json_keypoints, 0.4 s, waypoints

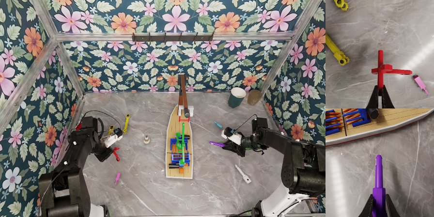R 331 -242 58, 26 67 -70, 93 -36 0, 17. L 293 321 85, 24 -16 -96, -72 -69 -7, 7. Camera -107 72 900, 63 -1 -78, -1 -100 0
{"right": {"points": [300.4, -322.4, 141.8, 314.1, -235.6, 58.1, 348.8, -248.9, 58.1]}, "left": {"points": [263.4, 340.7, 199.4, 282.9, 311.9, 83.7, 302.5, 330.4, 85.6]}}

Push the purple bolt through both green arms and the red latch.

{"right": {"points": [311.7, -234.4, 200.3, 301.8, -143.3, 121.9, 324.8, -143.4, 122.3]}, "left": {"points": [252.6, 286.0, 219.1, 308.3, 248.0, 119.4, 324.6, 256.4, 127.3]}}
